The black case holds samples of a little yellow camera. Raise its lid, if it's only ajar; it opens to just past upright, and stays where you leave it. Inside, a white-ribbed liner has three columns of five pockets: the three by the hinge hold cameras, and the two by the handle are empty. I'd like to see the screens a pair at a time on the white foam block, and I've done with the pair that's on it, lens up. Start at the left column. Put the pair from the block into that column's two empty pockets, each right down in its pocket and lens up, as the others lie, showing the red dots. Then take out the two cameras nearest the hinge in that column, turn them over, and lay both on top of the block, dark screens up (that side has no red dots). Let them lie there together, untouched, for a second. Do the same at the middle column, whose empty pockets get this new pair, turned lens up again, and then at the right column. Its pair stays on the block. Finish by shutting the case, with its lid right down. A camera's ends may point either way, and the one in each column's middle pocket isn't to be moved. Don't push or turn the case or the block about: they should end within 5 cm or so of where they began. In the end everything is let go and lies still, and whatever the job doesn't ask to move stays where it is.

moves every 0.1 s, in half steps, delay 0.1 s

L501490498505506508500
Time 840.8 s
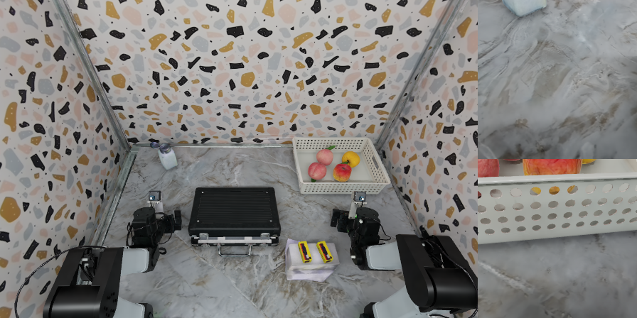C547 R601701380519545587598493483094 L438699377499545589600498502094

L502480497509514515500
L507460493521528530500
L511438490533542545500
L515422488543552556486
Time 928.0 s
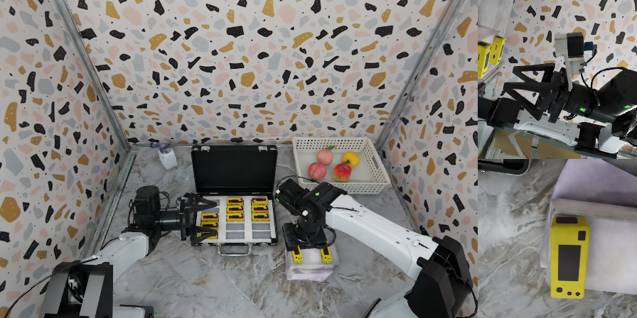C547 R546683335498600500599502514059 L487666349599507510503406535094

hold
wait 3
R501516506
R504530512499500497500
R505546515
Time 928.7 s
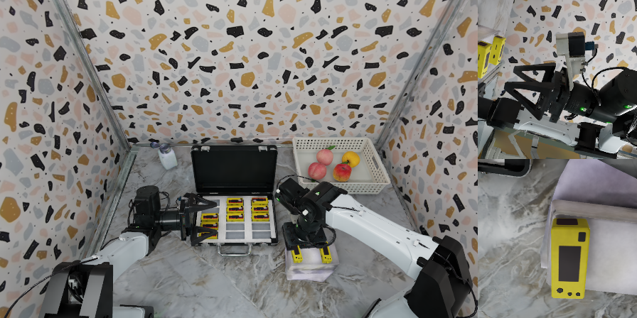C547 R546683336497600501599502513059 L487666349599507510503406535094

R508558514
R507562511498498496500
R506558513
R502550511
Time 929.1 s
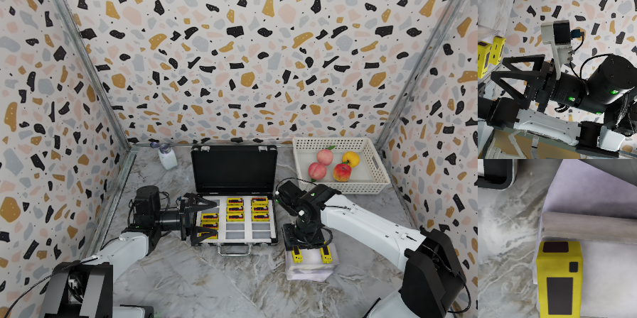C547 R547690338500600499599501512059 L487666349599507510503406535094

R500542507
R500532504
R501528503
R503522499
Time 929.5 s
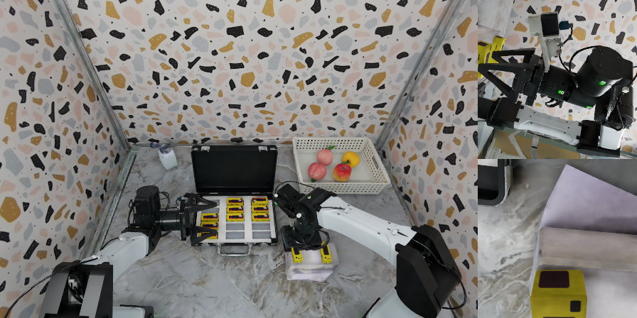C547 R547695339499600499599501512059 L487666349599507510503406535094

R505518496
R505516496
R506516494
R506516494
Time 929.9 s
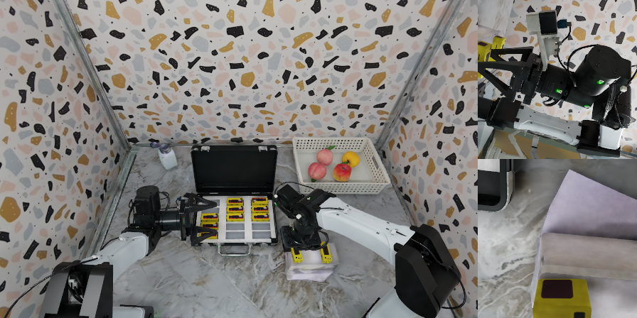C547 R546696340499600500599501512059 L487666349599507510503406535094

R506516494
R505512496499498497460
R503506499498498499460
R500502500500500500473
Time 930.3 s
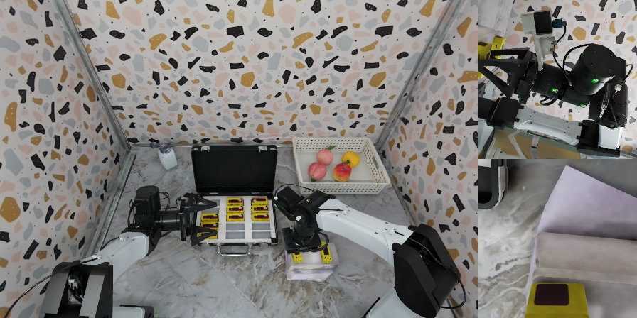C547 R547698339499600499599501513033 L487666349599507510503406535094

R501502498500500500490
R501502498498500499491
R501502498498500499491
R501480498
R501458498
R488426504509492515490
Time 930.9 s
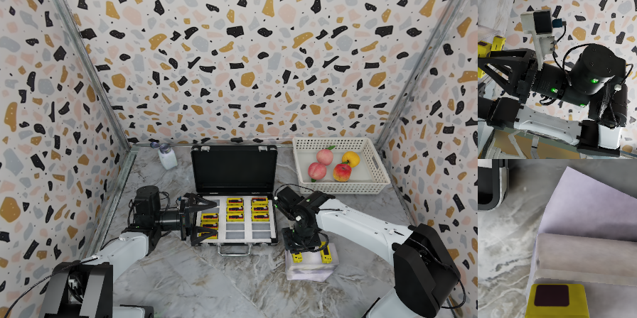C547 R547697339500600499599500513024 L487666349599507510503406535094

R472400511521482530490
R455400512533472552490
R439404514543464567490
R430424517547458575490 L507498500
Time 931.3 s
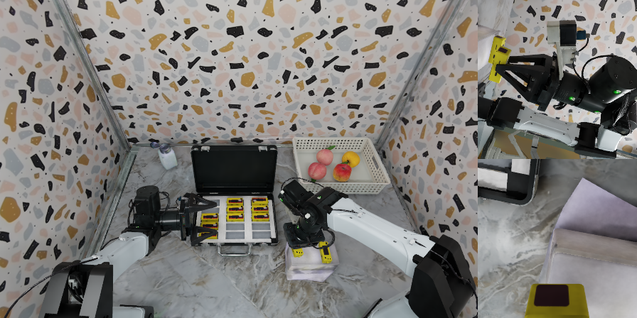C547 R545687340488599508597510521024 L487666349599507510503406535094

R422442519548454578490 L514498497
R413444525552452583490 L527498496
R404432532557450586490 L536496495
R399418533561448591490 L545494496
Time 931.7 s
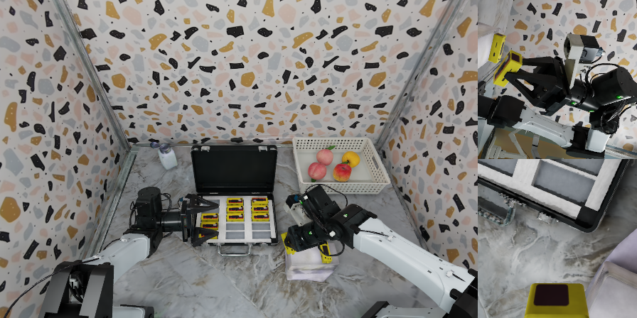C547 R539685341455587520585534541024 L489666347599507509503406535094

R396404533564446593490 L548490499
R398398530566446594490 L544488505502494501500
R403390526569446593490 L541488507502492501500
R411388521568450591490 L537490509500490500500
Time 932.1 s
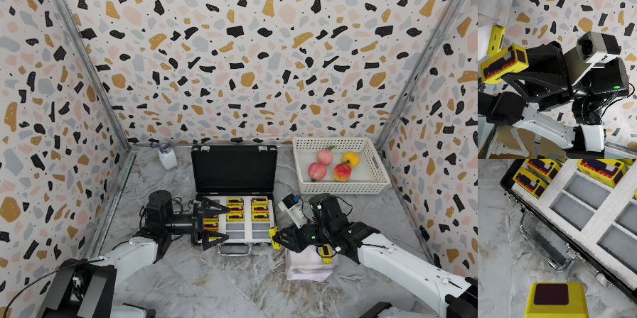C547 R529682344424560524559549564024 L496666345599508506505406535094

R420388518565452584490 L534490510500490500500
R433390512561458576490 L527492513500490500500
R444388507558462570490 L523496512500490500500
R458394499551468558490 L518498513498492499500
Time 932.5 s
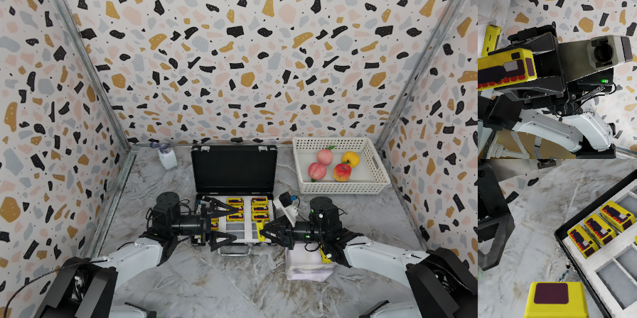C547 R518679348406528518531549581024 L502665344599508507505406534094

R469402492544472549490 L516498512498492499500
R481414488536480537490 L510500514497494501500
R490430486527484524490 L507502511497494501500
R495444485520488517490 L504502512497494501500
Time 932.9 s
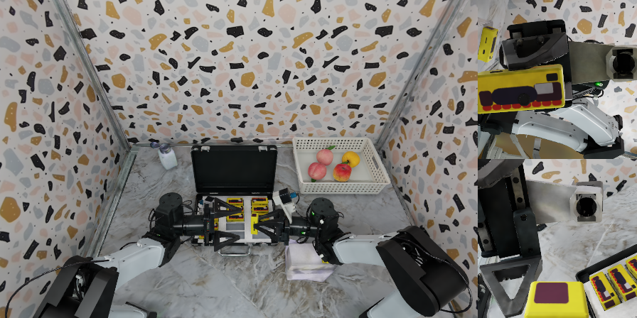C547 R514672349401508512515541590024 L503665344599508508505406534094

R497456486516490512490 L504502512497494501500
R498462489512492510490 L504502512
R496468491511494509490 L505502510
R497472493509494508490 L504500509
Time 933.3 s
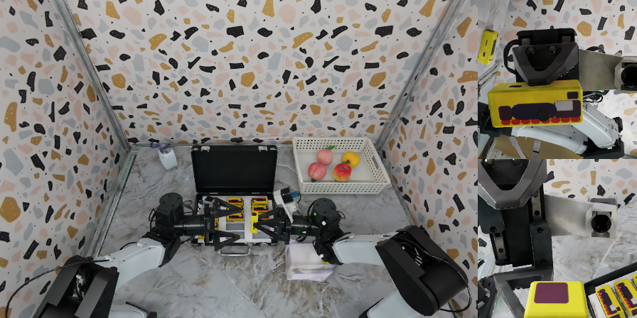C547 R514669348401504510511538592024 L504665345599508509504406535094

R499478494507496504490 L503498507
R499484497 L501496506
R499490502 L501496503
R499490502 L501496503
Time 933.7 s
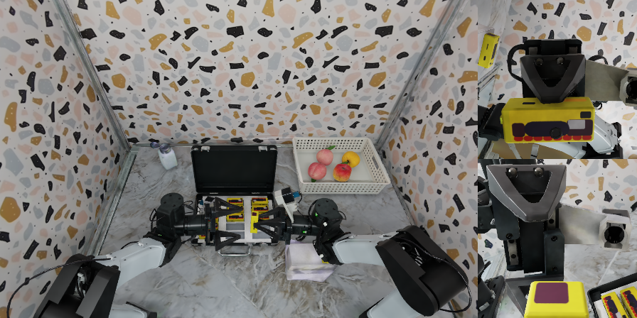C547 R514667347400501508508536593024 L504666345599509511504407536094

R498492503 L502496501
R500494504 L500496500
R501498503 L500496500
R499504502 L500496500
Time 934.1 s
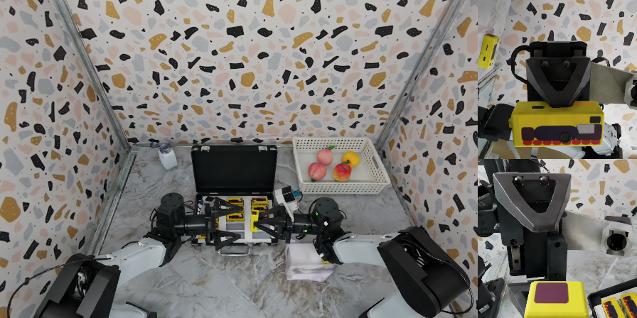C547 R513665347400500507507534594024 L504666345599508511504407536094

R500506500
R499504502
R500504500
hold
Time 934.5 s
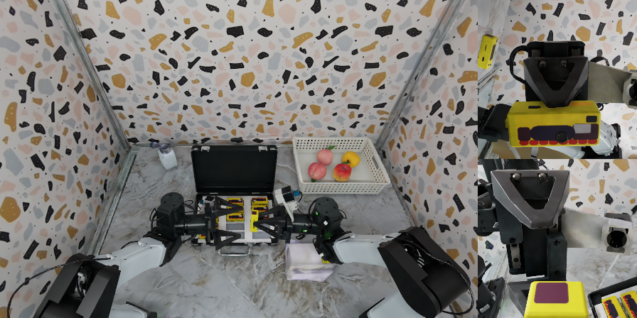C547 R513665347400501507507535593024 L504665346599508511504407535094

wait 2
L512500503
L527502505500504500500
L538504507
L540508511
L534506510
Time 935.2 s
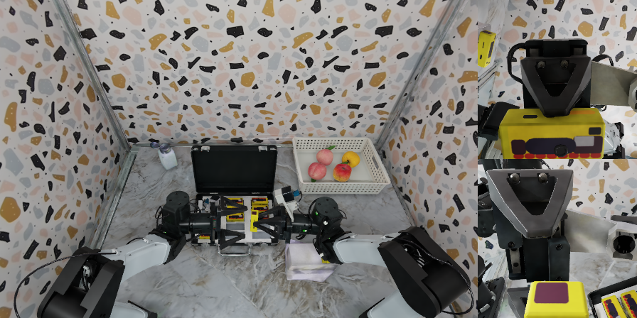C547 R513666347400501507507535593024 L508665346599508508505406535094

L529502511
L520500510
L515500510
L508504510
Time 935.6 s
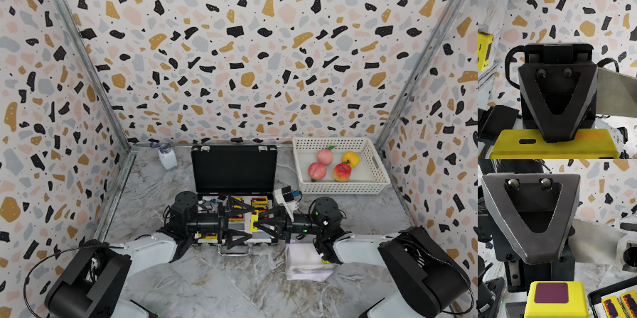C547 R513666347400501507507535593024 L513666346599508507505406535094

L505504508
L503504507
L504504505
L504504505
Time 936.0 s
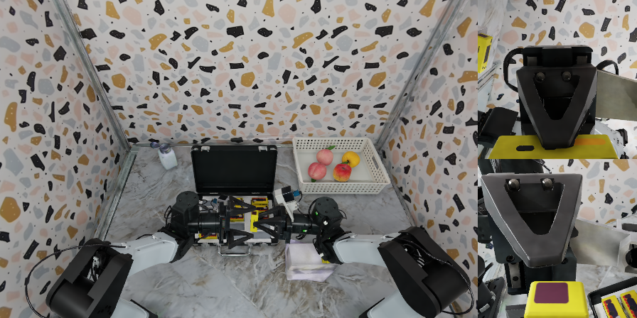C547 R513666347400501507507535593024 L513666346599508508505406535094

L502504504
L502502504500498500460
L501500503500500500460
L502500501500500500471
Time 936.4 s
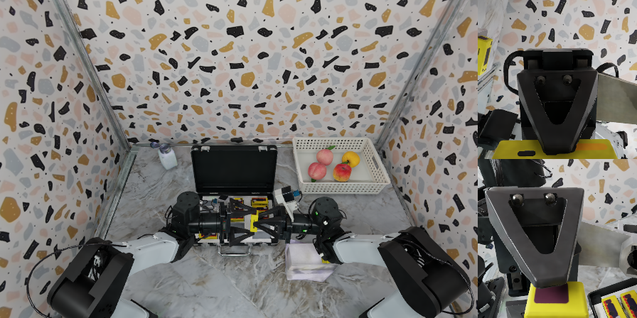C547 R513665348400501507507535593024 L514666347599508509505406535068

L500500500500500500488
L500500500500500500488
L500500500500500500489
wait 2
R500500500500500500536
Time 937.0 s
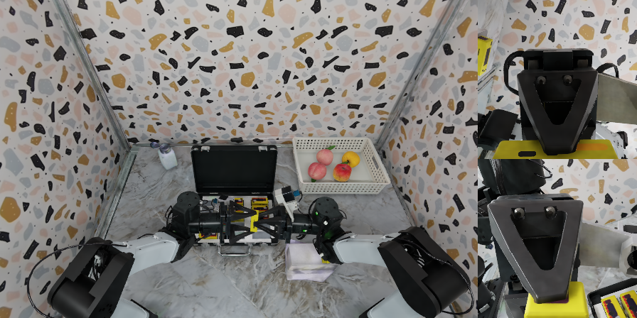C547 R514665348400501508507535593024 L514666347599508509505406535060

R500500500500500500536
R500502500500500500523
hold
hold
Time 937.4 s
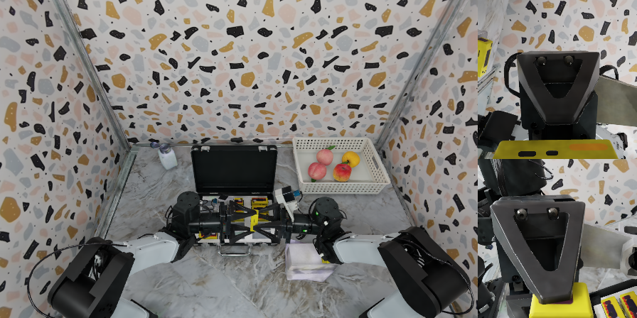C547 R514665348400501508507535594059 L514666347599509509505406535060

hold
R519504500 L485500502
R537504497 L471502505501500503490
R569510492488510485500 L465514506505504522490
R590508481479518473500 L463528510510506540490
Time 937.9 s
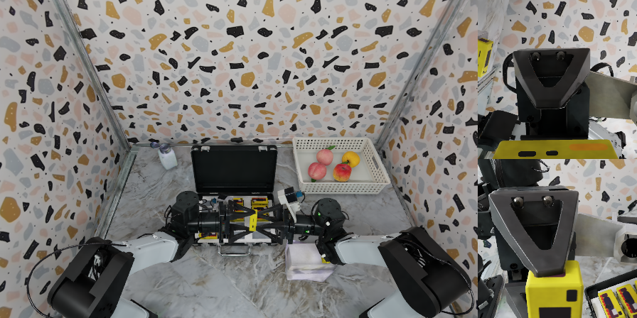C547 R517667348400502510510536593059 L512667348599510510506407536060

R593508473468526456500 L469534508515512559490
R588532470455530443500 L470554502514514571490
R581564473436536433500 L469580497508512581490
R587576475427544425500 L465600492504510588490
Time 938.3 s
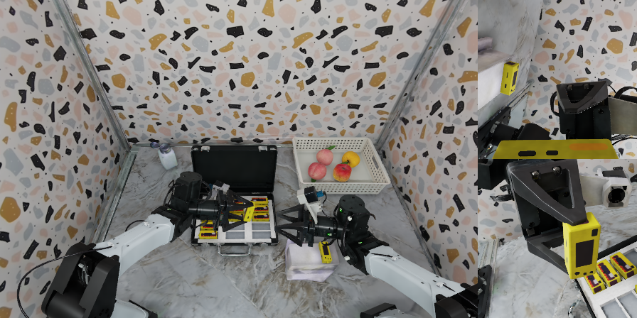C547 R530662345404516521526538589059 L510665354595530511527407524060

R596570468425548420500 L463612491500510593490
R602564458427550418500 L463606488502510594490
R605562453428550416500 L458594492505510593490
R606564449428550419500 L452586498508510592490
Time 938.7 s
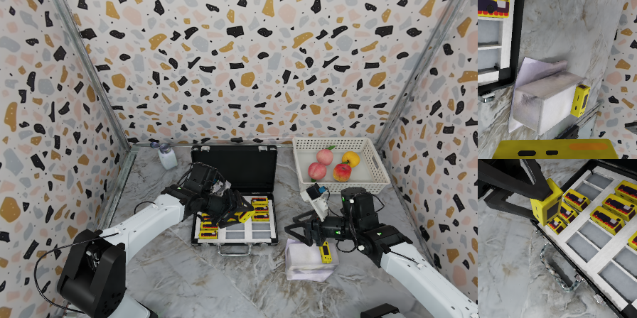C547 R542668345424556533561546564059 L508677357573568511566427517060

R605562446432548421500 L448580503509508591490
R603556447433548422500 L447578505509508591490
R600548450437546427500 L446574506509508586490
R598540453442546430500 L445570508507506583490
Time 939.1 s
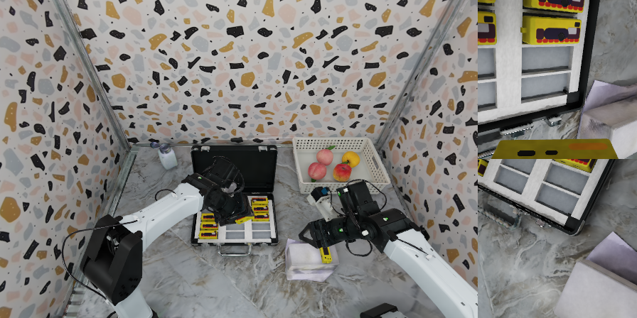C547 R553674341452583526584536540059 L507684360546588514587453510060

R591536458448544436500 L445566508507504575490
R582530460455540441500 L444562510507504568490
R570528468463534450500 L448558507506504558490
R561526475470528457500 L451554509503504552490
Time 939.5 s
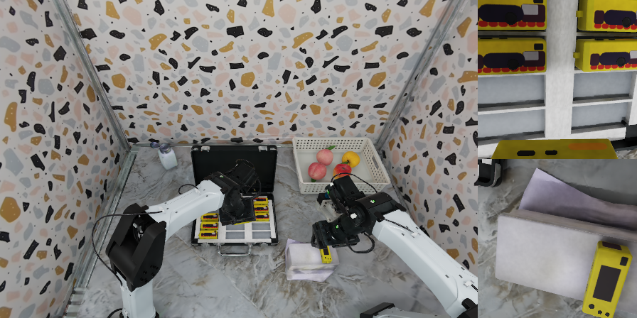C547 R564681337482598511597516516059 L504693363518597518598481505060

R545522481477520469500 L460544508501502539490
R534520488484516476500 L466536505499502528490
R523510491491510485500 L469522497497502519490
R516502489492508490500 L473514495498502515490
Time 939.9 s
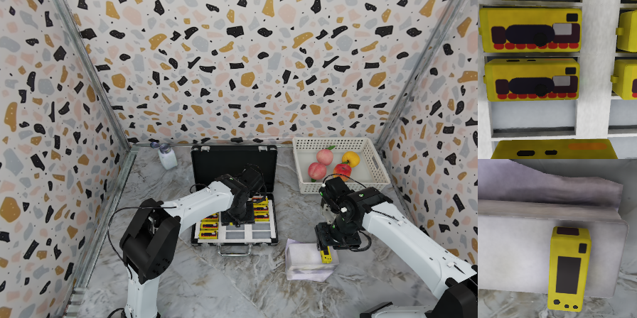C547 R569685336496600502600504507059 L502699365504598521600495505060

R513500487493506493500 L477512492496502514490
R511500486493504493500 L478512491494502513490
R511500486493504493500 L479512489494502513490
R511500486493504493500 L479512489494502513490
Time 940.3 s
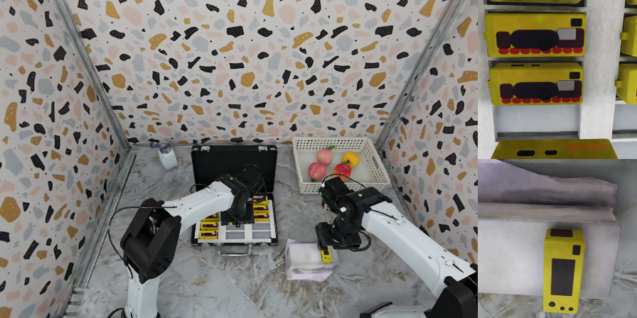C547 R569686337497600503600503506059 L501700366503598522600496505060

R510500488493504496500 L481508488495502511490
R506498490495502497500 L485506490496502507490
R504498493 L490504494
L494502494
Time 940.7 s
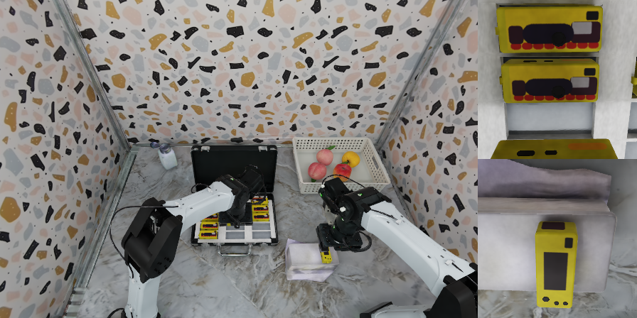C547 R570686335499600500600501504059 L500701365499598520600500504060

L498502496
L498502496
R498498503
R498498503
R498498503
R498498503
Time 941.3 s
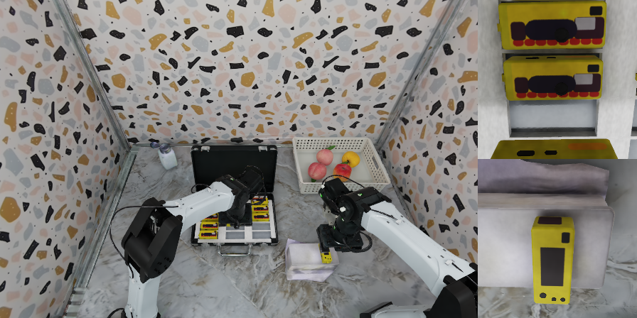C547 R571686335500600499600500504059 L499701364498598519600501503060

R498498503
hold
L503498502
L503496502
L503496502
L503498502
L503498502
L502498501
L502498501
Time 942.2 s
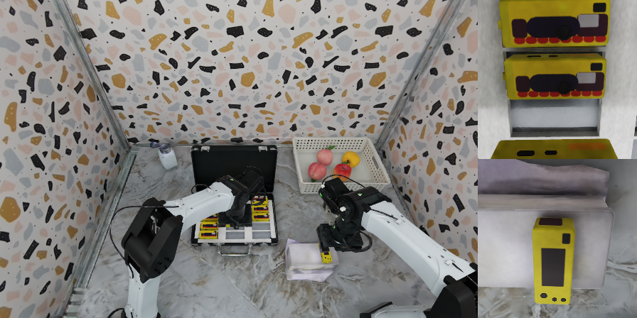C547 R571686335499600500600501504059 L499701364498598519600501503060

hold
R497518508 L502512511504502498490
R495538516500502500500 L503528521509504494490
R494556520 L503534518505504496490
R495570516498504499500 L499534513501504498490
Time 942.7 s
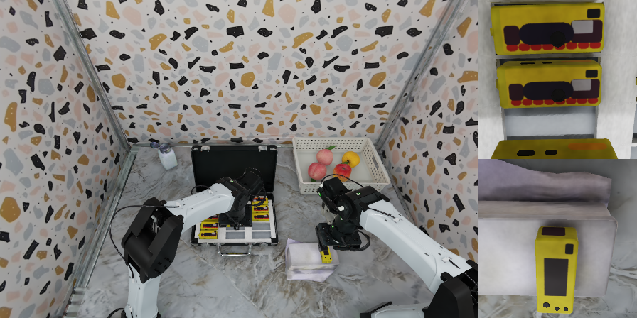C547 R570688337499600500600501504059 L499703365499598521600500502060

R496560510 L501522513
R498546506 L498526506496500502490
R500532504 L494528501495500504490
R501526498 L496526500493500503490
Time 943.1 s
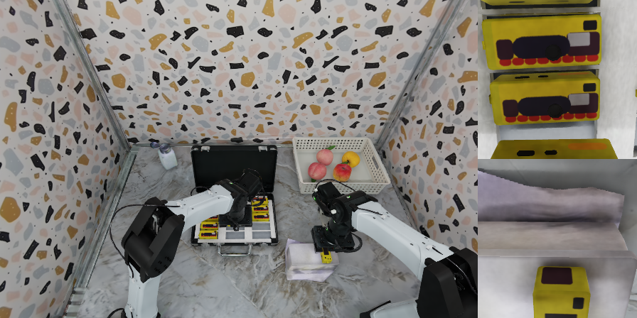C547 R569695338500600499600500503059 L500705366501597523600499501060

R503522495 L496520500
R504518490 L496516500
R504516490 L496516500
R505516489 L494518501
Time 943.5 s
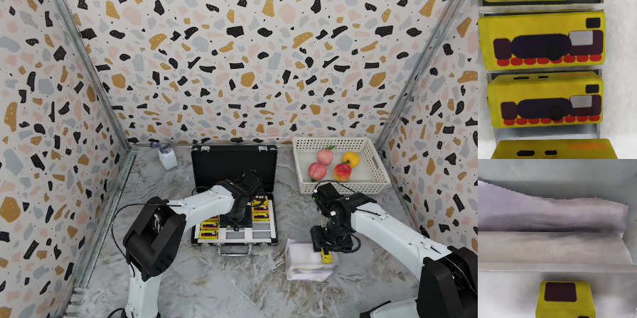C547 R569696340499600501600501503059 L500706366500598522600499500060

R506516487 L496516500
R506516487 L496512500
R505512489497502498460 L498504499
R503506495498502499460
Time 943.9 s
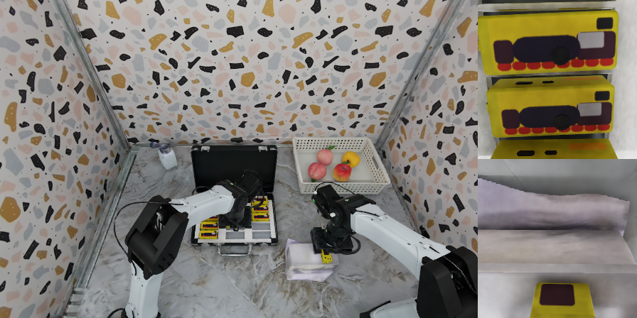C547 R569698338500600500600500502041 L499708366500598520600500501060

R501502498500500500474 L498504499
R500500500499500502490 L498508499499500502490
R500500500500500500491 L498512496498500503490
R498500499500500500491 L498514499
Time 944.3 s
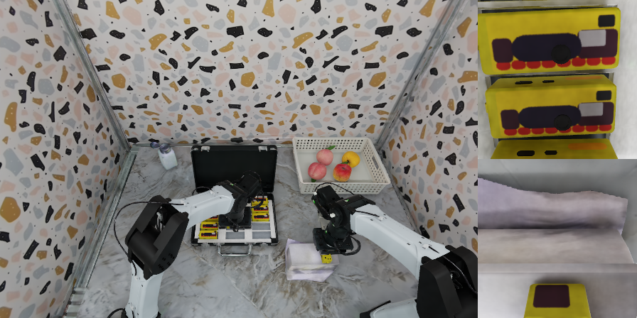C547 R569698338500600500600500502024 L499708366500598520600500501060

L498512499498500503490
L498510499498500503490
L498506499
hold
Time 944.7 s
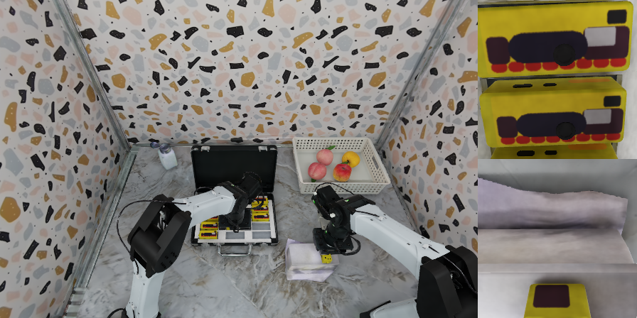C547 R569698338500600500600500502024 L499711366498598518600501501060

hold
hold
hold
R501482498 L500498500499500502514
R501462498 L500498500499500502514
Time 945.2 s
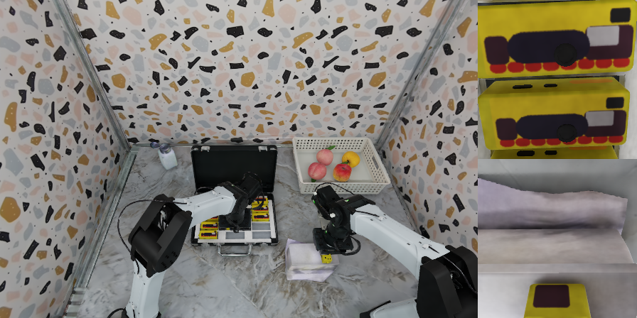C547 R570698338500600500600500502024 L499711366498598518600502500061

R483432504509492513490 L501478498500500500511
R466404509518484523490 L511460498
R439402514533472542490 L510424488498498480500
R421414512540462553490 L508392477496496465500
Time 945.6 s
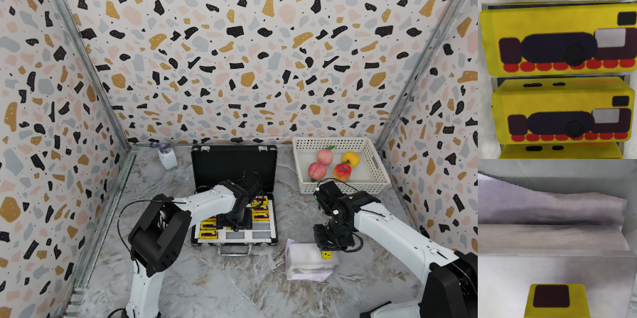C547 R568691339495600504600505504024 L498709366497598518600503501072

R407434512544456561490 L506378464490492441523
R397448517546452565490 L504378460489490424523
R392454521550450567490 L504402453483488416513
R385446529555448570490 L514422448480492409500
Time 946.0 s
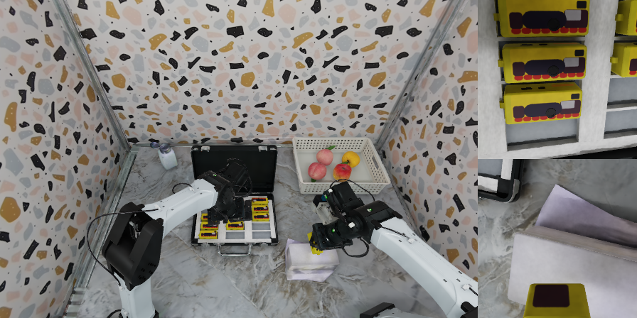C547 R557684339467593519593528523024 L497693363521597515597478506093

R381438534560448574490 L527426451480492404500
R379430534563448576490 L532418457483492399500
R379422534567448578490 L535408460487492397500
R380414533569448577490 L535400463488494395500
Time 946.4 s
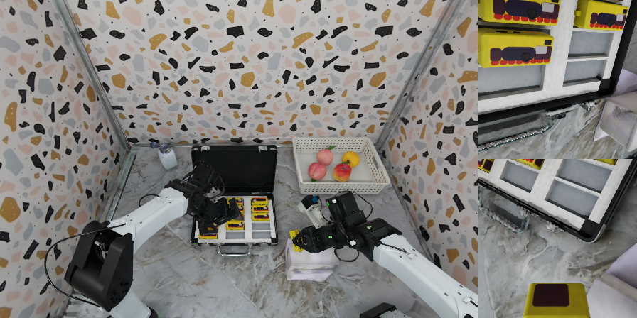C547 R543683341437574525575547547024 L496687355557582507580443519094

R383404532571448578490 L534398465490494396500
R385402531571450578490 L530394467492496400500
R396402526567454573490 L528396471494496409500
R407400519565458570490 L525396476499498416500
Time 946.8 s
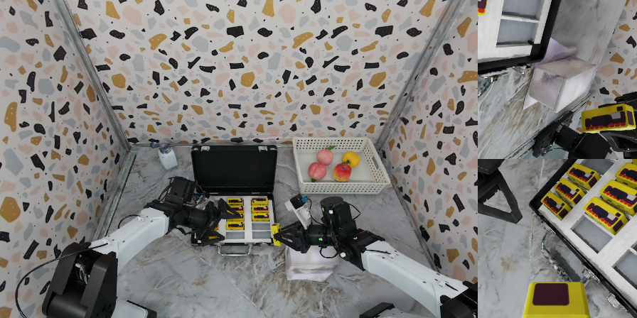C547 R529681345413544523546554570024 L498680349586551508546417532094

R422396515562464563490 L526402481501500427500
R435398509558468558490 L524406484505500437500
R451408502552472549490 L524414489509502449500
R462418497545476541490 L525420487511504460500
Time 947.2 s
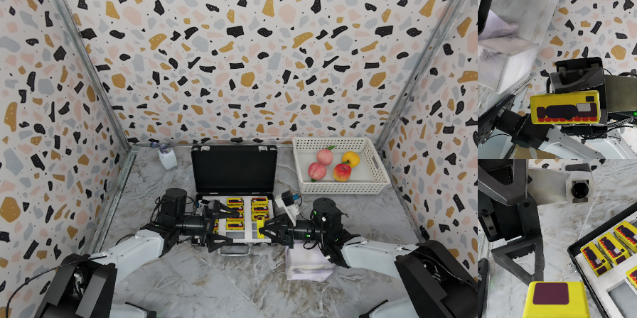C547 R517676348403518515523549584024 L500674347597523511517410541094

R475428494537484531490 L519434488514504471500
R484438495529488521490 L514452490512506481500
R490446496525492516490 L506468490509504489500
R492458497519494512490 L502478489507504493500
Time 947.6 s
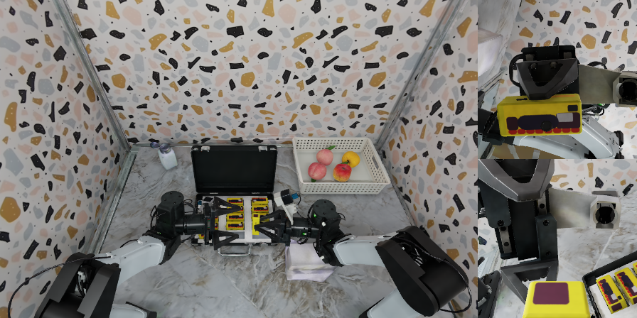C547 R514671348401506511512542590024 L503668347599512512506408538094

R494464498515496510490 L502482489506506494500
R493468500515496507490 L502482489508504495500
R493474500513496506490 L502486489508504495500
R494480501510498504490 L501488491507504497500
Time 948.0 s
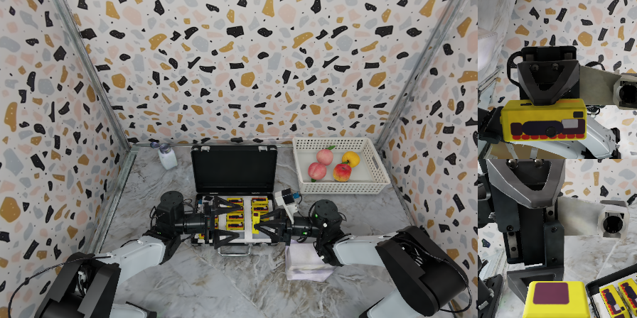C547 R514668347400503509510538592024 L503666347599510512505407537094

R497488501507500504490 L500490493
R500496500 L500492496
L499494497
R501504503
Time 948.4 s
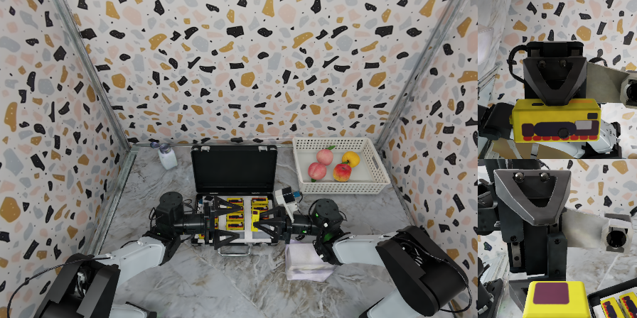C547 R513666347400500508508534594024 L503665346599508510504407535094

R501506503
R501506503
R502504501
hold
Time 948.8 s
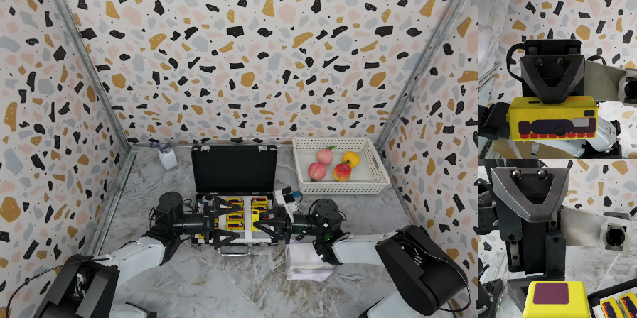C547 R513666348400500508508534594024 L503665346599508510504406535094

hold
L516504505
L531506508
L545506512500500500500
L549504519
L541496526
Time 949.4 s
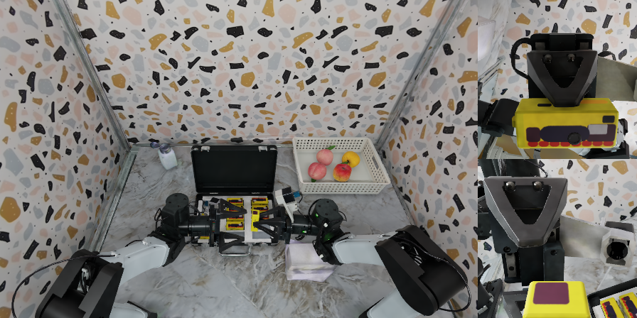C547 R513666348400500508508534594024 L508667344599509507506407535094

L533490526504494498500
L524490525502494497500
L518494523501494498500
L513496520499494497500
